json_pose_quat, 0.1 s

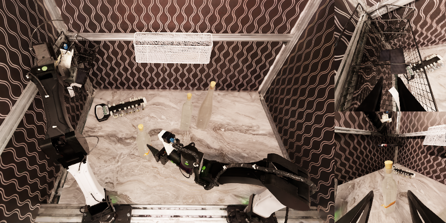R 237 103 236, 64 76 -7, 77 -64 1, 68. L 501 490 370, 77 20 -61, -1 -95 -32, 32. Camera -125 54 892, 62 0 -79, 1 -100 0
{"right": {"position": [0.237, 0.103, 0.236], "rotation": [0.286, -0.661, -0.312, -0.620], "gripper": 0.068}, "left": {"position": [0.501, 0.490, 0.370], "rotation": [0.146, -0.894, 0.071, -0.418], "gripper": 0.032}}

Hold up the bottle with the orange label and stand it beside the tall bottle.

{"right": {"position": [0.237, 0.103, 0.238], "rotation": [0.288, -0.658, -0.312, -0.622], "gripper": 0.069}}
